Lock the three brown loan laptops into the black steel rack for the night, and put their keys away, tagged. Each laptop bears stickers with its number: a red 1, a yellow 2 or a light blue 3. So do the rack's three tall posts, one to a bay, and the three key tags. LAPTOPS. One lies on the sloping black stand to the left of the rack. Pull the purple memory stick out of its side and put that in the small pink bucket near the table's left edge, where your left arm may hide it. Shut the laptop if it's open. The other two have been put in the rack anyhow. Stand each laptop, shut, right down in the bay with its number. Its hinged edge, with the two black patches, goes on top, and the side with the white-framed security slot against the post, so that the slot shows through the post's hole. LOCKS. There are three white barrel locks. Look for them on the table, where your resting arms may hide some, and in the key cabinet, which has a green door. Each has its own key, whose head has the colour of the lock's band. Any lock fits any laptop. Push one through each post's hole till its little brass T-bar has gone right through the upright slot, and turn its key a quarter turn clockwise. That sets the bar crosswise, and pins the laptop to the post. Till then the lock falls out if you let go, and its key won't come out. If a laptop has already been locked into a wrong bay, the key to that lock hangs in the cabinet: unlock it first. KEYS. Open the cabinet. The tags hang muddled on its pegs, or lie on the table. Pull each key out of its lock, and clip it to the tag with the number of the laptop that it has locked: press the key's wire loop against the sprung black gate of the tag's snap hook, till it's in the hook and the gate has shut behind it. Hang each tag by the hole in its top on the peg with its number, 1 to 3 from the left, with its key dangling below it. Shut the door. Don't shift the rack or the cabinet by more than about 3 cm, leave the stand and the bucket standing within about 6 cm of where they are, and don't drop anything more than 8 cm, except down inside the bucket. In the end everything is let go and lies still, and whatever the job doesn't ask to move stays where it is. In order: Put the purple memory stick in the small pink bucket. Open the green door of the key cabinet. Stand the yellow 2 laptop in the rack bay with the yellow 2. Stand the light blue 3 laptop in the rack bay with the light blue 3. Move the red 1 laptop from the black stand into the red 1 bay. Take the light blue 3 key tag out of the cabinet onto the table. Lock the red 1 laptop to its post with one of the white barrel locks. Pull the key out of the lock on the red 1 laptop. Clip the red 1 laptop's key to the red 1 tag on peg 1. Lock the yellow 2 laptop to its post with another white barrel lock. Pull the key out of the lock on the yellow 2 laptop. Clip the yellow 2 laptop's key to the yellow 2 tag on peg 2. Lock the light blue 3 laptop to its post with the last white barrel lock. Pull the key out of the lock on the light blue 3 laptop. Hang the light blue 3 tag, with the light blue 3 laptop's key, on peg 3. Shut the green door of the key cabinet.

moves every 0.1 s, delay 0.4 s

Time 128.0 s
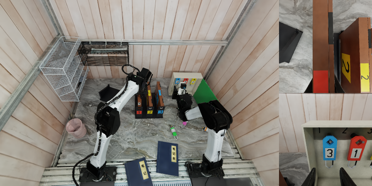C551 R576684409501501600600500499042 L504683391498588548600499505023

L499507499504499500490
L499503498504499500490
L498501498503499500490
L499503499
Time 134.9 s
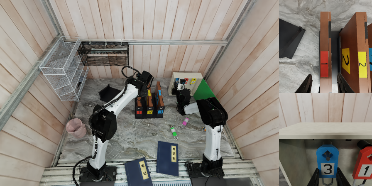C551 R578684420502500600600500498029 L503678386497585552600500506042

R500490474
R501490471
R502493473
R501492476
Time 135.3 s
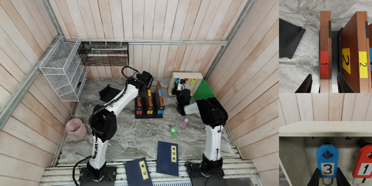C551 R578685418502501600600500498029 L503679386497585552600499506042

R501485480503502501490
R501477484505502501490
R501475485506502501490
R502477486506502501490
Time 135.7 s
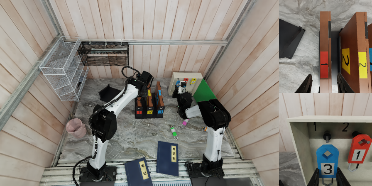C551 R578688411501505600600498499029 L504679386497585553600499506042

R501481484506502501490
R501482485505502501490
R501480487506502501490
R502478490506502501490
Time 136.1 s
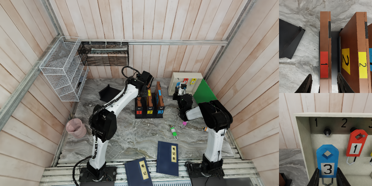C551 R578687408501505600600498499029 L504679386497585553600499506042

R502478493506502501490
R502480493506502501490
R502481493505502501490
R502481493505502501490
